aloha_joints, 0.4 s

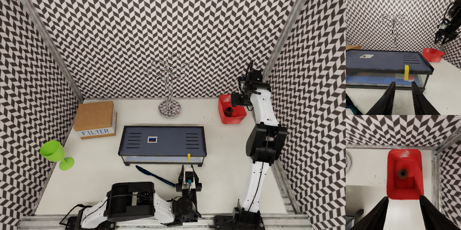R joints -10 127 124 -57 -7 -11, 543 -382 177, 51 2 -86, 4 -100 0, 62. L joints -86 131 61 86 -86 13, 196 -97 140, 100 0 0, 0 -100 4, 30. Camera -119 -37 889, 63 0 -78, 0 -100 -1
[-1.506, 2.285, 1.061, 1.493, -1.502, 0.234, 0.31, -0.175, 2.213, 2.167, -0.990, -0.116, -0.190, 0.65]

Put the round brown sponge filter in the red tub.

[-1.506, 2.285, 1.061, 1.493, -1.502, 0.234, 0.31, -0.173, 2.186, 2.146, -0.992, -0.116, -0.190, 0.66]
